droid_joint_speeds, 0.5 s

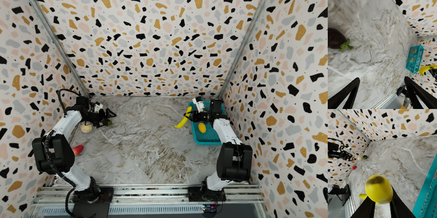R joints -7 91 66 -25 -54 -3, 397 -215 212, 48 76 -44, 49 -65 -58, 25. L joints 9 99 79 -50 37 -17, 393 266 165, 37 -56 -75, 20 -74 65, 92. Camera -118 -58 899, 63 -2 -78, -1 -100 1

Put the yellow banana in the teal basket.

[-0.20, 0.33, 0.73, -1.15, 1.12, 0.25, 1.00, 0.27, 0.26, 0.32, -0.16, -0.74, -0.07, 0.00]
